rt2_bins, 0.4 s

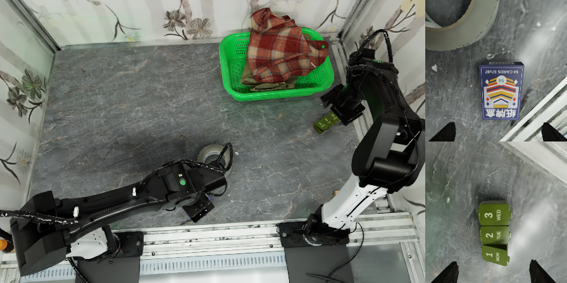R 362 -421 86, 4 -7 -100, -86 -51 0, 69. L 115 47 84, 5 -6 -100, -81 -59 0, 85. Camera -13 -8 865, 36 -1 -93, -6 -100 -1

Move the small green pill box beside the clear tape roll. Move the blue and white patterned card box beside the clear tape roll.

0 136 118 91 127 127 131 68 124 126 91 126 127 126 26
